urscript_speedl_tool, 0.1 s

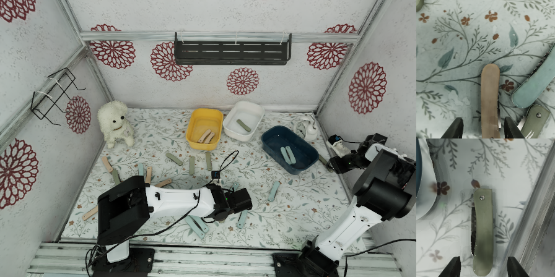R 538 749 466, -9 89 44, 93 -9 36, 47. L 19 749 300, -4 87 50, 100 3 4, 39. Camera 792, -1 77 63, 100 1 0

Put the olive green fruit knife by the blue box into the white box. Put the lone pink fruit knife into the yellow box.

speedl(in_tool([0.000, 0.004, 0.035, 0.02, -0.25, -0.02]), a=5) # right
rq_move(133) # right
speedl(in_tool([-0.008, 0.005, 0.040, 0.00, 0.00, 0.00]), a=5) # left
rq_move(151) # left
